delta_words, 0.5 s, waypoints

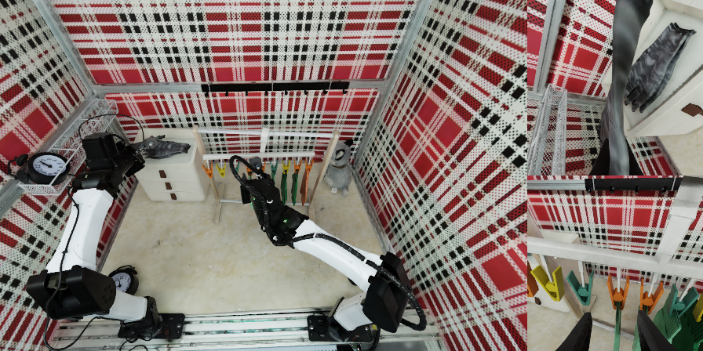R -39 546 489, -27 17 95, 96 0 28, 41. L -436 515 574, -14 39 91, 49 83 -28, 6. Camera 885, 0 75 67, 100 0 0

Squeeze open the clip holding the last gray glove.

R right 0 tipaway 0 open 1 L left 40 up 11 away 47 tipnear 5 cw 16 tipleft 18 close 6
